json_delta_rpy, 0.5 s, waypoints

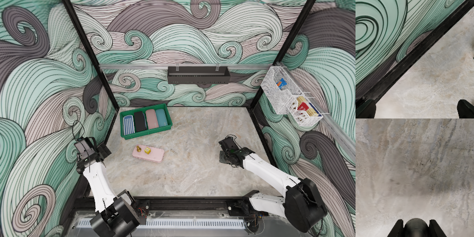R 250 -233 87, 42 -10 -90, -17 -98 3, 27. L 211 496 186, 46 48 -75, 71 -70 -1, 93. Camera -128 50 895, 65 1 -76, 1 -100 -1

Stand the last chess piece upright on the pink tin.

{"right": {"position": {"x": 27.8, "y": 62.2, "z": 23.9}, "rotation": {"roll": 0.8, "pitch": -6.1, "yaw": 6.3}, "grip": 0.00}, "left": {"position": {"x": 0.0, "y": -0.1, "z": -0.1}, "grip": 1.00}}
